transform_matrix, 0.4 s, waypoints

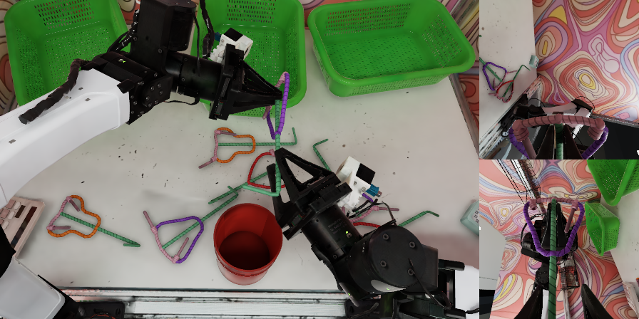R 190 -56 267, 85 53 3, -9 19 -98, 38. L 310 -52 268, -9 -97 -24, 7 -24 97, 7. Camera -16 15 690, 45 -3 -89, -1 -100 3
right matrix: 0.527 -0.089 0.845 0.190 -0.824 0.188 0.534 -0.056 -0.207 -0.978 0.026 0.267; gripper: 0.038
left matrix: 0.994 0.070 -0.089 0.310 -0.069 -0.242 -0.968 -0.052 -0.090 0.968 -0.236 0.268; gripper: 0.007

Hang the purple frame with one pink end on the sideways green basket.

right matrix: 0.541 -0.084 0.837 0.192 -0.808 0.224 0.545 -0.052 -0.233 -0.971 0.053 0.275
left matrix: 0.994 0.065 -0.092 0.310 -0.074 -0.244 -0.967 -0.053 -0.086 0.968 -0.237 0.268; gripper: 0.005
